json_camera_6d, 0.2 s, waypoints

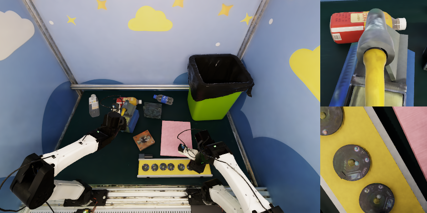R 169 293 769, -24 52 82, 49 -66 56, 54. L -228 66 861, 3 -34 94, 100 6 -2, 14. Camera 879, 1 -64 -77
{"right": {"position": [0.169, 0.293, 0.769], "rotation": [-0.838, -0.538, 0.096, 0.491, -0.663, 0.565], "gripper": 0.054}, "left": {"position": [-0.228, 0.066, 0.861], "rotation": [0.047, -0.940, -0.339, 0.998, 0.056, -0.015], "gripper": 0.014}}

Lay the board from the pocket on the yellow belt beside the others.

{"right": {"position": [0.169, 0.293, 0.769], "rotation": [-0.837, -0.538, 0.097, 0.491, -0.663, 0.565], "gripper": 0.054}, "left": {"position": [-0.227, 0.065, 0.859], "rotation": [0.048, -0.938, -0.344, 0.998, 0.060, -0.026], "gripper": 0.000}}
